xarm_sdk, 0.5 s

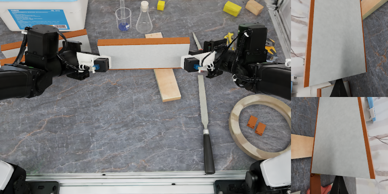R 376 -163 129, 61 66 -45, 59 1 81, 0. L 376 123 118, 63 -60 -49, -62 -1 -79, 0. Camera -119 -8 727, 50 -2 -87, -1 -100 2
right.set_servo_cartesian([375.8, -163.0, 129.5, 119.2, -22.6, 125.2])
right.set_gripper_position(0)
left.set_servo_cartesian([376.2, 123.1, 118.1, -121.7, -22.1, -120.6])
left.set_gripper_position(0)

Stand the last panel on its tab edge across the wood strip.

right.set_servo_cartesian([364.0, -124.2, 130.8, 108.8, -15.8, 137.7])
left.set_servo_cartesian([371.4, 95.5, 117.8, -109.7, -20.0, -129.5])
